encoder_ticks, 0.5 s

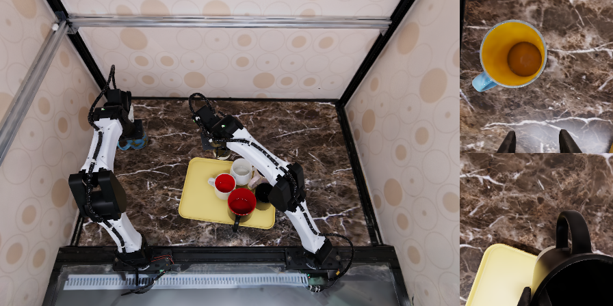R joints 46 134 136 -69 13 31, 403 57 169, 43 12 -90, 21 -98 -3, 7. L joints 7 107 98 -61 -2 -1, 428 362 175, 34 7 -94, 15 -99 -2, 37. Camera -105 20 997, 48 -2 -87, -1 -100 2
2572,3573,3596,1266,2199,2404,7,2125,3261,3162,1356,2025,2031,37

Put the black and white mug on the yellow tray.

2644,3584,3592,1262,2260,2501,0,2218,3383,3346,1324,2089,2198,38
